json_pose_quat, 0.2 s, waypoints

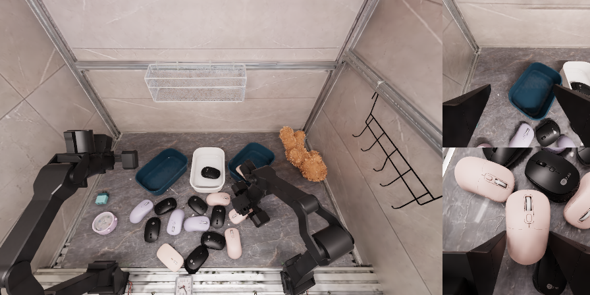R 235 -155 61, -13 24 -96, 88 47 -1, 52. L 356 305 283, 76 -1 -65, 0 -100 1, 86. Camera -48 -56 803, 65 -1 -76, -1 -100 0
{"right": {"position": [0.235, -0.155, 0.061], "rotation": [0.120, -0.510, -0.849, -0.068], "gripper": 0.052}, "left": {"position": [0.356, 0.305, 0.283], "rotation": [0.005, 0.909, 0.000, 0.416], "gripper": 0.086}}

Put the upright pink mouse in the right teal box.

{"right": {"position": [0.236, -0.155, 0.076], "rotation": [0.119, -0.509, -0.850, -0.069], "gripper": 0.043}, "left": {"rotation": [0.006, 0.909, 0.000, 0.416]}}
